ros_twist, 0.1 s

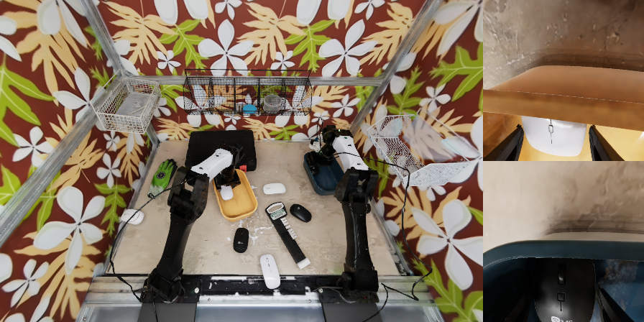R 536 -321 33, 12 15 -98, 13 -98 -13, 67. L 401 135 32, -4 12 -99, 35 -93 -13, 63. Camera -46 63 795, 63 0 -78, 0 -100 0

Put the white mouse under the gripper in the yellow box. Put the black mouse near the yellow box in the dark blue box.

right_twist: {linear: {x: 0.005, y: -0.008, z: 0.053}, angular: {x: 0.00, y: -0.16, z: -0.01}}
right_gripper: {position: 0.066}
left_twist: {linear: {x: -0.001, y: 0.001, z: 0.034}, angular: {x: 0.00, y: 0.00, z: 0.00}}
left_gripper: {position: 0.063}
